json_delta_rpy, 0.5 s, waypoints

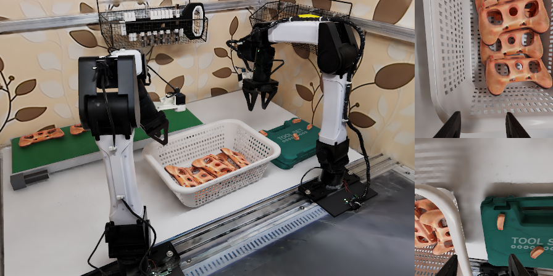R 294 -240 162, -7 13 -99, -4 -99 -12, 52. L 273 117 159, -5 -34 -94, -100 -3 6, 44. Camera -474 383 634, 74 -42 -52, -49 -87 -1

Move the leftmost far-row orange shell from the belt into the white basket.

{"right": {"position": {"x": -27.4, "y": -26.9, "z": -11.3}, "rotation": {"roll": -3.4, "pitch": 3.6, "yaw": 18.0}}, "left": {"position": {"x": 53.8, "y": 60.5, "z": 14.2}, "rotation": {"roll": -7.2, "pitch": -4.0, "yaw": 13.9}}}
